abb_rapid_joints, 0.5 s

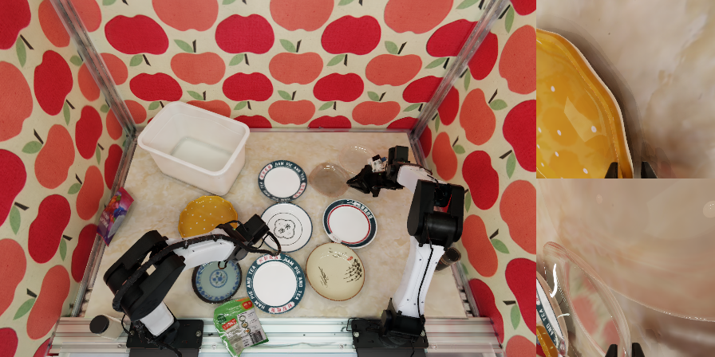R joints -10 129 87 -31 -43 24, 482 -272 26, 33 63 -70, -32 -62 -71, 12. L joints -45 97 48 -31 -30 3, 264 154 25, 45 25 -86, -60 -63 -50, 18. Camera -86 37 946, 54 -1 -84, 0 -100 1
T_ROB_R: MoveAbsJ [-9.6,129.2,87.4,-30.8,-42.8,24.3], vmax, fine, tool0;
T_ROB_R: g_MoveTo 11.6;
T_ROB_L: MoveAbsJ [-45.2,97.2,47.6,-31.5,-29.8,2.8], vmax, fine, tool0;
T_ROB_L: g_MoveTo 17.5;

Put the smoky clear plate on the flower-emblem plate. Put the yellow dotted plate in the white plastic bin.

T_ROB_R: MoveAbsJ [-8.7,126.0,87.0,-33.8,-42.3,23.4], vmax, fine, tool0;
T_ROB_R: g_MoveTo 0.0;
T_ROB_L: MoveAbsJ [-45.6,91.5,49.4,-38.2,-31.9,2.6], vmax, fine, tool0;
T_ROB_L: g_MoveTo 0.0;
